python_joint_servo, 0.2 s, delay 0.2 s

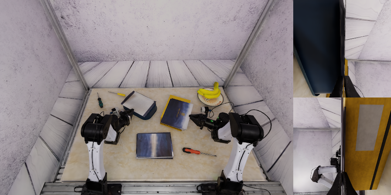R joints -10 122 40 75 -73 84, 398 -212 91, 46 89 -4, -2 -4 -100, 2. L joints -7 125 40 80 26 -88, 462 172 75, 83 -55 -8, 7 -5 100, 2. Camera -130 58 880, 66 1 -75, 0 -100 -2
right.servo_j([-0.176, 2.128, 0.693, 1.309, -1.268, 1.467])
right.gripper.move(0.002)
left.servo_j([-0.116, 2.185, 0.693, 1.392, 0.457, -1.538])
left.gripper.move(0.002)

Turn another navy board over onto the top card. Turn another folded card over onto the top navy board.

right.servo_j([-0.174, 2.090, 0.689, 1.320, -1.265, 1.532])
right.gripper.move(0.000)
left.servo_j([-0.116, 2.153, 0.685, 1.387, 0.459, -1.555])
left.gripper.move(0.000)
